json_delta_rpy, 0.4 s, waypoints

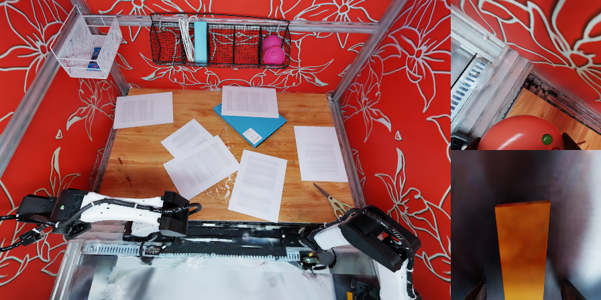R -195 -450 9, 0 -5 -100, -98 21 -1, 60. L 2 499 202, 2 49 -87, 78 54 32, 64. Camera -121 23 939, 47 0 -88, 3 -100 2

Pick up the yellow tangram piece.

{"right": {"position": {"x": -0.2, "y": -0.1, "z": 0.8}, "rotation": {"roll": 0.0, "pitch": 0.2, "yaw": 0.0}, "grip": 0.62}, "left": {"position": {"x": 103.4, "y": -4.7, "z": 106.3}, "rotation": {"roll": 16.6, "pitch": -2.5, "yaw": -23.5}, "grip": 0.55}}
